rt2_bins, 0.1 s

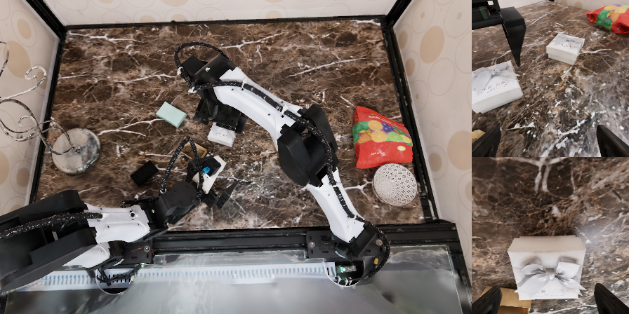R 335 10 64, -1 -1 -100, -35 -94 2, 93. L 197 13 67, 62 -66 -42, -73 -69 0, 93. Camera 4 -27 811, 30 0 -95, -3 -100 -1

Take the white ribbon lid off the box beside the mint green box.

0 128 128 124 128 128 128 4 128 128 128 128 128 128 4
